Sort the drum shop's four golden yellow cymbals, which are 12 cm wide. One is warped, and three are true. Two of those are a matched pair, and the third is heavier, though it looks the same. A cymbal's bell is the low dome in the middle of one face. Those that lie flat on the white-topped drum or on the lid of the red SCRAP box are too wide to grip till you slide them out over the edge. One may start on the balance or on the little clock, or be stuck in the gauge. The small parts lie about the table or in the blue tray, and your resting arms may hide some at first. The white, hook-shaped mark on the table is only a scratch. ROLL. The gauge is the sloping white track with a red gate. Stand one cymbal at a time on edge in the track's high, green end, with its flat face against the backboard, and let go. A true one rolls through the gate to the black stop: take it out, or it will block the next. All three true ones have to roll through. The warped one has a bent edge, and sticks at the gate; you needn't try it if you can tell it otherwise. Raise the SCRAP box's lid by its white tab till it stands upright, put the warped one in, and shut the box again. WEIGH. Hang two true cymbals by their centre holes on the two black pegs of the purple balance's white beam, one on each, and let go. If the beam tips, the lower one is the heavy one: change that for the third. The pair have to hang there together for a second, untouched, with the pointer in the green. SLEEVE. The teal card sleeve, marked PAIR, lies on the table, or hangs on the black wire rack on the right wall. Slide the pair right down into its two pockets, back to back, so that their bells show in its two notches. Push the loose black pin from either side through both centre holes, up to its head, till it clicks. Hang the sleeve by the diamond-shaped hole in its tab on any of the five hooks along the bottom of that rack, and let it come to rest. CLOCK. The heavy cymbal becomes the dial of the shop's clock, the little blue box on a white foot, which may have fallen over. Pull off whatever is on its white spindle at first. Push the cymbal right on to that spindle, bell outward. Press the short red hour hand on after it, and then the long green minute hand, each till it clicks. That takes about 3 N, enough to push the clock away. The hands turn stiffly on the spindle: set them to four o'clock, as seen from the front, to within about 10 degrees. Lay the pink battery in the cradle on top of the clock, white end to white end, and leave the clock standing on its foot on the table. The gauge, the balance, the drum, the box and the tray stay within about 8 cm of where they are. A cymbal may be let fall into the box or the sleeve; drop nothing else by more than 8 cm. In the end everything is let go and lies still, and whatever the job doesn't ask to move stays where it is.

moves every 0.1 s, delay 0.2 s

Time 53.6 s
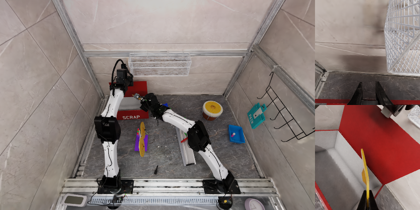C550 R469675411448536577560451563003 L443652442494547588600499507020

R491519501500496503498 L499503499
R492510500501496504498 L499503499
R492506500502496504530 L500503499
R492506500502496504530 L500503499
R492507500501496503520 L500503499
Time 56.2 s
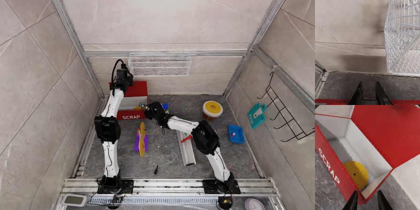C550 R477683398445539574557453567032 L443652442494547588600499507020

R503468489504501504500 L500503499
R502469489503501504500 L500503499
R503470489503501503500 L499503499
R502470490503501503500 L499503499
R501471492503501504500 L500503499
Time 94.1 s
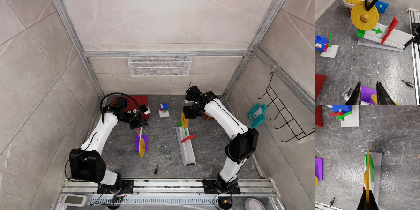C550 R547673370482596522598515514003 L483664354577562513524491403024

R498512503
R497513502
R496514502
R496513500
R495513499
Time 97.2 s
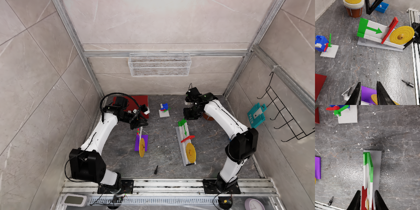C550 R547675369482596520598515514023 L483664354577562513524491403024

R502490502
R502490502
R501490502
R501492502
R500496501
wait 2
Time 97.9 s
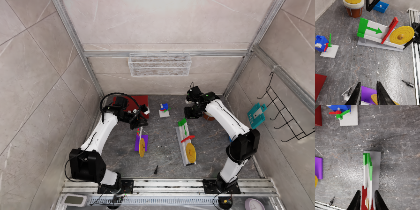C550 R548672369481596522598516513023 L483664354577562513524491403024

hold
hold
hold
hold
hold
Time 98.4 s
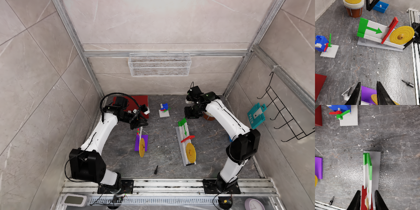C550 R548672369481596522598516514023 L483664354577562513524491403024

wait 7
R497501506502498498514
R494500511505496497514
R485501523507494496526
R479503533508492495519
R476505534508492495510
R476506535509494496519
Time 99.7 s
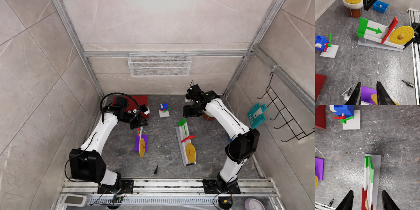C550 R545670374480595526597515519055 L483664354577562513524491403024

R477505536510496497519
R474503541512497498510
R478504535511498498500
R477506534512499498514
R476506536513500499514
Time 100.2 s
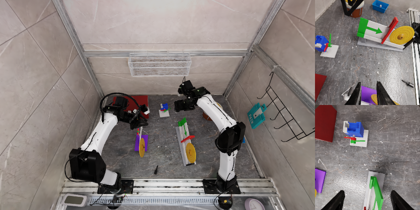C550 R536671388479592535596512526073 L483664354577562513524491403024

R471505542516500500508
R475506537514501500500
R474509537515502500500
R472510538517502500500
R468511543520503501500
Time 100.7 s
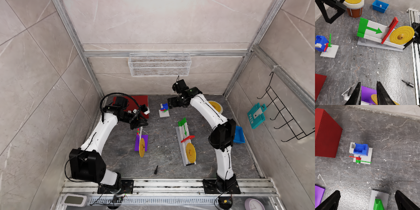C550 R528673398479586546595509528088 L483664354577562513524491403024

R474509535517503501500
R478518526513503500500
R484525517510503498500
R485532512508503497500
R485533510506502497500
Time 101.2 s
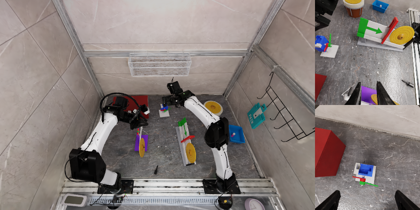C550 R519676408478577560596505529088 L483664354577562513524491403024

R486528510506502498500
R489523509505502498500
R492520507504503498500
R493517506504502498500
R495518502502502498500
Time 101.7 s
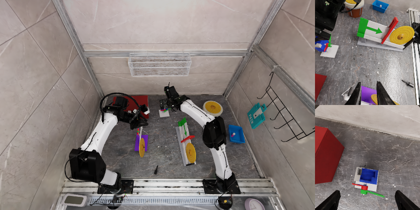C550 R516683410479575563596502529088 L483664354577562513524491403024

R496521500500502497500
R497522498499502497500
R497523497499501497500
R497522497499501497500
R497519498
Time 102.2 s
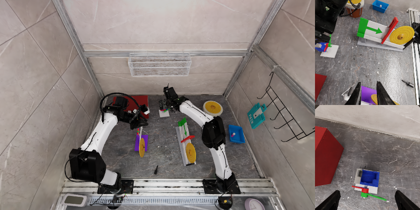C550 R515685410480575563596501529088 L483664354577562513524491403024

R496514500
R496514500
R497514500
R497514500
R499510500
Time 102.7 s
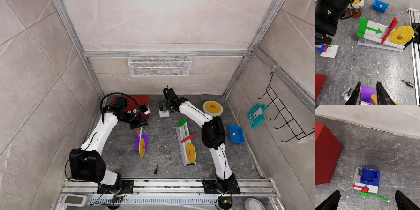C550 R515687410480575563596501529088 L483664354577562513524491403024

R501503501
R501499501
R501497501
R500497500
R501498500
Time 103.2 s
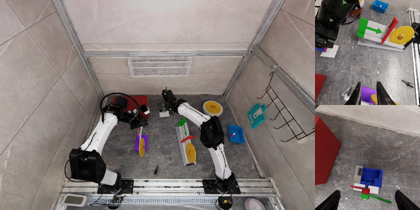C550 R514691410482575563596499528088 L483664354577562513524491403024

hold
hold
R501498500
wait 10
R499498499
R499500501
R499501504501501500500
R499505510
R498510516
R497517521
R496525522
R498526521
R497522520501501500500
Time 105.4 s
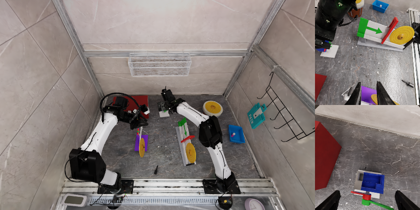C550 R513693413483575563596499528088 L483664354577562513524491403024

R496514516
R496508514
R497504511
R497503510
R498504509
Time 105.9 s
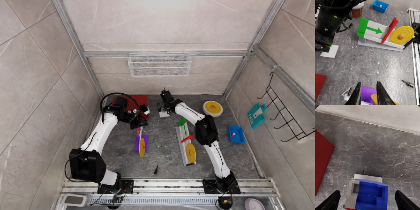C550 R513699416484576563596499527088 L483664354577562513524491403024

R498504508
R498505508
R498505508
R499505506501500500460
R500503504500500500460
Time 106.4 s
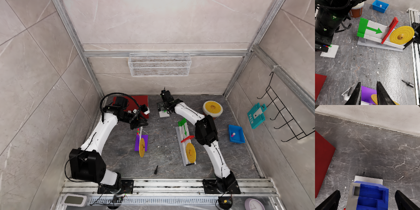C550 R512699417483575564596499527088 L483664354577562513524491403024

R500499502500500500460
R500499501500500500460
R501499500500500500460
R501499500500500500460
R500499500
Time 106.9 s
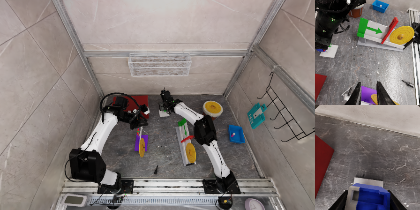C550 R512700419483575564596499526059 L483664354577562513524491403024

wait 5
R501500498499499499490
R502500497
R502495497
R502491496498500499490
R504479492499500499490
R505469489501499500490
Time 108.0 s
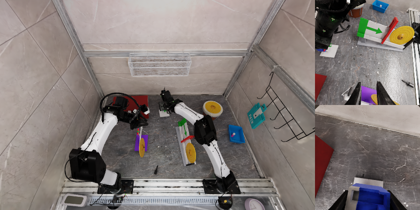C550 R512700418484576563596499526059 L483664354577562513524491403024

R506465485
R508457482503499502490
R506458485504499502490
R502463491505499503490
R499472495504499503490
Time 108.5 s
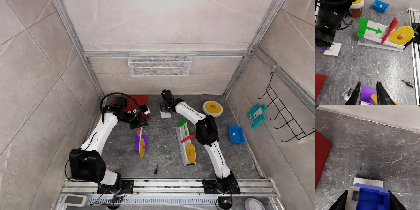C550 R515697415485578561596498526059 L483664354577562513524491403024

R499481496503499502490
R499483496503499501490
R499483496503499501490
R499483497503500502490
R498482499503500502490
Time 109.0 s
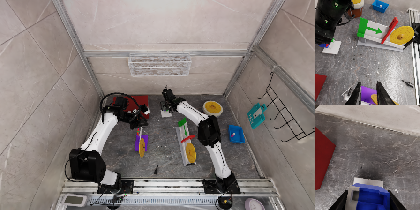C550 R516694413485577561596498527059 L483664354577562513524491403024

R498486500503500502490
R499494501
hold
R499504501
R499504501
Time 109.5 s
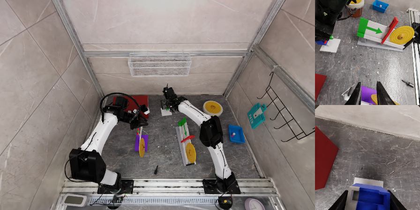C550 R516688413483575564596499527059 L483664354577562513524491403024

R500503501
R500503501
R500503501
R500503500
R500503500
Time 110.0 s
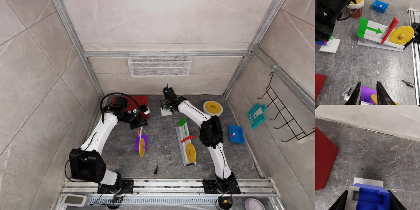C550 R516688413483575564596499527059 L483664354577562513524491403024

R500503500
R500503500
R500503500
R500503500
R500503500
R500503500
R500503500
R498501497499495500490
R495500494498490500490
R490496482498483500490
R485488471499477500490
R483481461500474500490
R479469459502472502490
R479466469504477503490
R477470465504476503490
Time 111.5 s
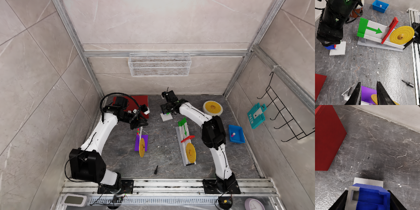C550 R514692403473580554589498546059 L483664354577562513524491403024

R478479460503474502490
R484486465501478501490
R485485462502477501490
R485484459502475502490
R488485464502479502490
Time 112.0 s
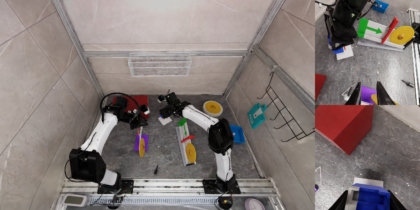C550 R509688392460579547575498567059 L483664354577562513524491403024

R486484462502476503490
R487486458502473503490
R490492450502470502490
R491493447502467503490
R493494450503466505490
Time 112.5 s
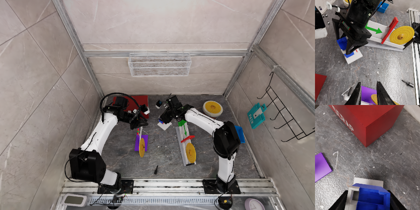C550 R507687380451579537558497582059 L483664354577562513524491403024

R495496455504466506490
R501504464503469507490
R505511473503473507490
R507516484501481506490
R507517492500488505490
